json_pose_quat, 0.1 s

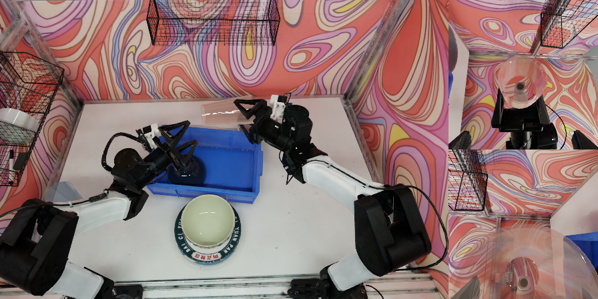R 435 -78 269, 69 71 -9, 0 -13 -99, 77. L 374 63 253, 67 -74 12, -1 15 99, 86. Camera -80 -19 848, 56 -2 -83, -3 -100 0
{"right": {"position": [0.435, -0.078, 0.269], "rotation": [0.611, -0.698, 0.246, -0.281], "gripper": 0.077}, "left": {"position": [0.374, 0.063, 0.253], "rotation": [0.709, 0.609, 0.265, 0.237], "gripper": 0.086}}

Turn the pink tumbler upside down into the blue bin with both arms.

{"right": {"gripper": 0.036}, "left": {"position": [0.388, 0.052, 0.254], "rotation": [0.708, 0.608, 0.267, 0.241], "gripper": 0.087}}
